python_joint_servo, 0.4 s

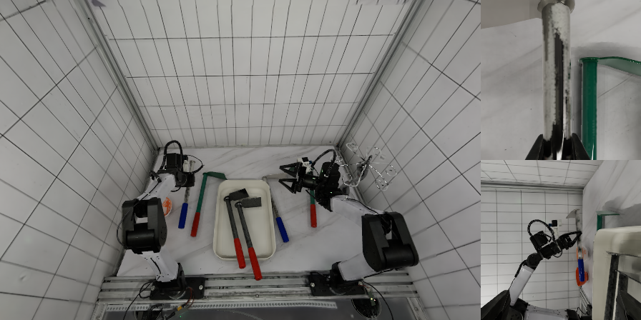R joints 6 89 45 34 -60 78, 372 -122 221, 40 91 -10, -1 -11 -99, 91. L joints 3 103 72 -29 8 2, 439 307 93, 50 -11 -86, -4 -99 10, 21. Camera -106 59 896, 64 -1 -77, -2 -100 -1
right.servo_j([0.096, 1.553, 0.778, 0.586, -1.048, 1.366])
right.gripper.move(0.091)
left.servo_j([0.056, 1.797, 1.259, -0.511, 0.135, 0.034])
left.gripper.move(0.021)

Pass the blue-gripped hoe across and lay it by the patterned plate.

right.servo_j([0.096, 1.561, 0.778, 0.574, -1.049, 1.366])
right.gripper.move(0.092)
left.servo_j([0.064, 1.872, 1.147, -0.315, 0.018, 0.064])
left.gripper.move(0.000)
